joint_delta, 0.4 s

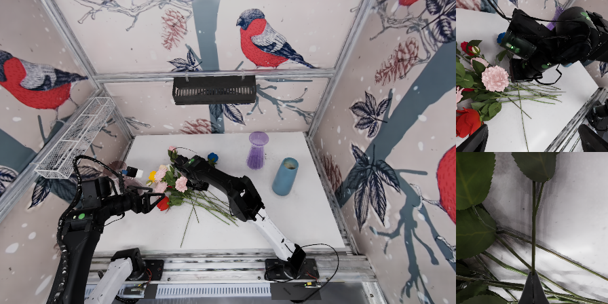R joints 51 144 132 -72 10 64, 342 77 44, 18 -1 -98, -24 -97 -4, 1. L joints 9 43 49 -52 49 7, 209 208 247, 56 -67 -49, -49 -74 46, 94. Camera -120 -74 871, 64 1 -77, -1 -100 -2

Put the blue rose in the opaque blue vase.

R498488495493513505499 L500500500500500500501
